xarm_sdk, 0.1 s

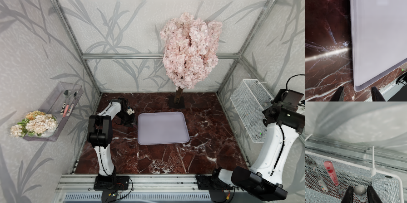R 209 -545 383, 24 -77 -59, -96 -27 -3, 17. L 353 197 68, -13 -50 -86, 6 -87 49, 38. Camera -101 56 890, 64 0 -77, 0 -100 -1
right.set_servo_cartesian([209.0, -544.9, 382.6, -176.9, -53.7, -76.6])
right.set_gripper_position(158)
left.set_servo_cartesian([353.0, 197.4, 68.4, 150.2, 8.2, -0.7])
left.set_gripper_position(347)

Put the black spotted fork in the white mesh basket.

right.set_servo_cartesian([215.1, -544.7, 387.4, -172.9, -54.7, -79.3])
right.set_gripper_position(287)
left.set_servo_cartesian([353.0, 197.4, 68.5, 150.1, 8.2, -0.7])
left.set_gripper_position(343)
